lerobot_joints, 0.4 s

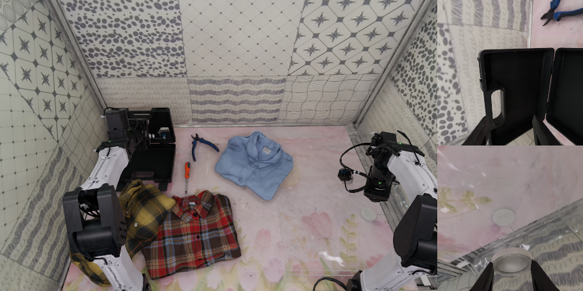R joints -15 95 77 -64 16 -77, 300 -437 134, 2 -30 -96, 87 -47 17, 43. L joints 9 104 82 -10 15 96, 532 342 222, 84 -15 -51, -52 1 -85, 49. Camera -112 77 893, 64 0 -77, -1 -100 -1
{"right_j1.pos": -15.4, "right_j2.pos": 95.4, "right_j3.pos": 76.8, "right_j4.pos": -64.3, "right_j5.pos": 16.1, "right_j6.pos": -77.5, "right_grip.pos": 45, "left_j1.pos": 8.5, "left_j2.pos": 103.5, "left_j3.pos": 81.9, "left_j4.pos": -10.3, "left_j5.pos": 15.3, "left_j6.pos": 95.8, "left_grip.pos": 53}

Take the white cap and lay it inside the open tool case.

{"right_j1.pos": -15.9, "right_j2.pos": 94.7, "right_j3.pos": 80.8, "right_j4.pos": -70.5, "right_j5.pos": 1.9, "right_j6.pos": -78.7, "right_grip.pos": 41, "left_j1.pos": 6.0, "left_j2.pos": 96.5, "left_j3.pos": 72.9, "left_j4.pos": 1.3, "left_j5.pos": 26.0, "left_j6.pos": 94.6, "left_grip.pos": 60}
